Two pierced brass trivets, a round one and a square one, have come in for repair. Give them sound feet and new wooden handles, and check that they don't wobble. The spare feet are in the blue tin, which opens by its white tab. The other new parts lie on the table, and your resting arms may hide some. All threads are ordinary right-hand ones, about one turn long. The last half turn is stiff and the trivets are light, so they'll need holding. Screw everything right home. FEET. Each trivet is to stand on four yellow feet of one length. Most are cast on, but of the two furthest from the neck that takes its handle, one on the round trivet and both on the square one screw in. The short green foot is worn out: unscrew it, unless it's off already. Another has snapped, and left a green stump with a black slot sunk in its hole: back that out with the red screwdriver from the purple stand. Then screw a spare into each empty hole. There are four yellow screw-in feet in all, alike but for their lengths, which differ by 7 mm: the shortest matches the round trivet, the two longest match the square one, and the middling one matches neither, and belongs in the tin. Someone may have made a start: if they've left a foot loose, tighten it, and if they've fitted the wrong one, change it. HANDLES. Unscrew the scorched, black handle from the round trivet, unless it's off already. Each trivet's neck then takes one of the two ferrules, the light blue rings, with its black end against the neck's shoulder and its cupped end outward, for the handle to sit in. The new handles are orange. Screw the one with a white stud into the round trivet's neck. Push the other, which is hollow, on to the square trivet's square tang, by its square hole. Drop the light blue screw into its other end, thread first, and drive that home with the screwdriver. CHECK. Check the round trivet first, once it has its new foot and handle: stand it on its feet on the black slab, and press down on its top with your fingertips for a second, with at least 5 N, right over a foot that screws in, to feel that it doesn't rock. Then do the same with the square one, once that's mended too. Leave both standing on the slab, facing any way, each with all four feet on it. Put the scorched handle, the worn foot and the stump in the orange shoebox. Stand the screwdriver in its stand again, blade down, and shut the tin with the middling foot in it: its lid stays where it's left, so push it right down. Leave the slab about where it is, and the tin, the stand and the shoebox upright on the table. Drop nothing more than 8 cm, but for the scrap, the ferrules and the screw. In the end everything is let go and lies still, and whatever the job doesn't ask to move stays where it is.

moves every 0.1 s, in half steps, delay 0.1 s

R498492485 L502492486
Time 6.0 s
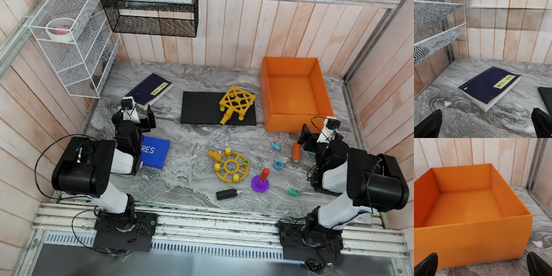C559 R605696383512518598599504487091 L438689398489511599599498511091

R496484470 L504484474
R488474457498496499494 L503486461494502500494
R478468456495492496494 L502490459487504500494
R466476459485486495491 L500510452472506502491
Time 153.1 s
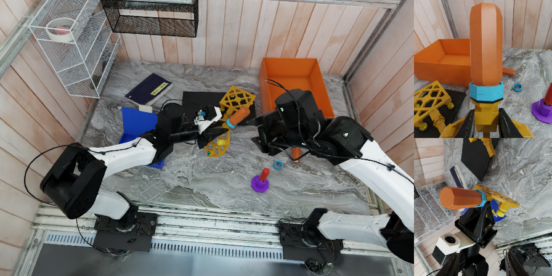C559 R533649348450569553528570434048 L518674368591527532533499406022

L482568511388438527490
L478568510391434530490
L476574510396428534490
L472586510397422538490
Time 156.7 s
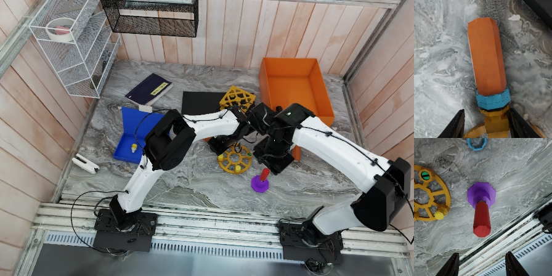C559 R551686336500600498565498424048 L512719375472592527572502569044

L500444500493500494500
L505416506491500487500
L507416512485500475500
L499428518479500467500
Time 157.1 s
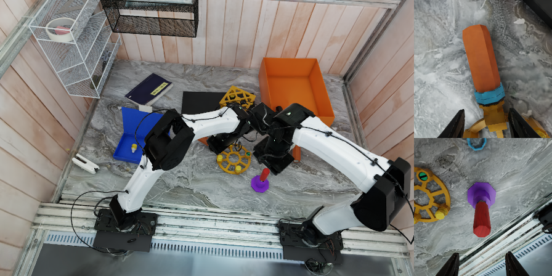C559 R551686336500600498565498424048 L512713374472593522572505569044

L480448532464502452500
L474462546454504438500
L477472550451506431500
L487480544454508430500
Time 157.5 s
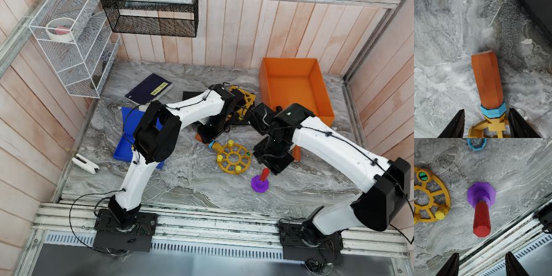C559 R551686336500600498565498424048 L501712382488599499568509572044

L515484525473512444507
L532492512487514461507
L542500500495514474505
L537504502499510481500
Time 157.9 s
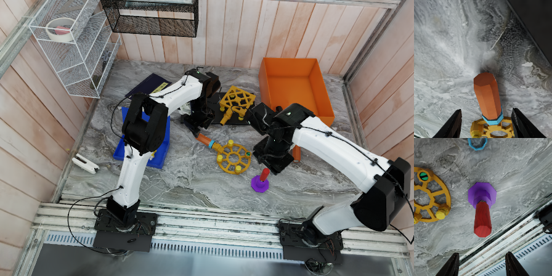C559 R551686336500600498565498424048 L499711385505599486570506571050

L531502507503506484500
L528500510505506485500
L526498510504504487500
L524498509504504487500
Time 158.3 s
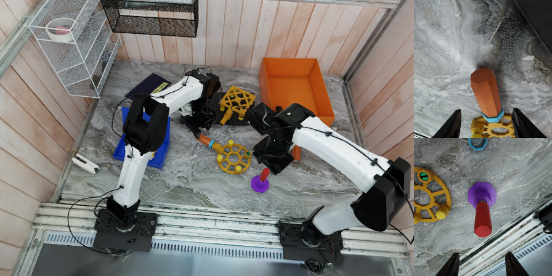C559 R551686336500600498565498424048 L499712384507599485571506570051

L524498509504504487500
L524498509504504487500
L521498508503504490500
L515498506502502492500
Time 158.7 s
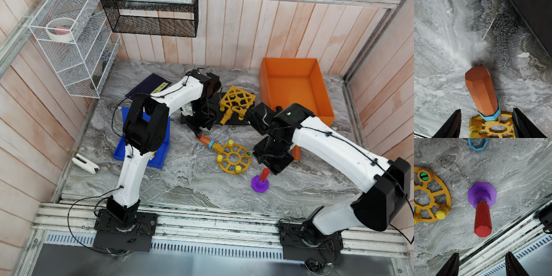C559 R551686336500600498565498424048 L501712385510598486572502569051

L509498505
L505498504
hold
hold
